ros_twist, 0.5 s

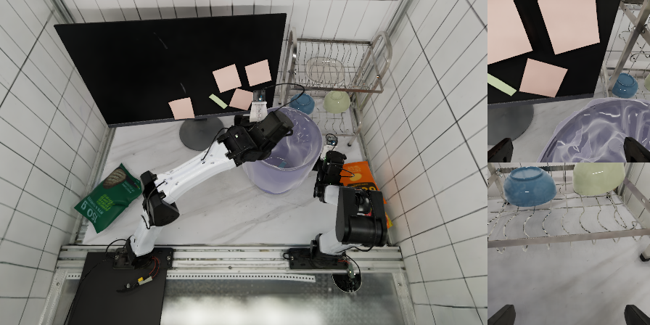R 388 -356 85, 90 -13 -42, -15 -99 -1, 93. L 374 -87 322, 91 -1 -41, 0 -100 3, 92. Camera -139 -42 955, 48 0 -88, 0 -100 0

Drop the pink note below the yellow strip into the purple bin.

right_twist: {linear: {x: 0.000, y: 0.000, z: 0.000}, angular: {x: 0.00, y: 0.00, z: 0.00}}
right_gripper: {position: 0.093}
left_twist: {linear: {x: 0.136, y: 0.120, z: 0.000}, angular: {x: -0.20, y: -0.12, z: 0.30}}
left_gripper: {position: 0.093}
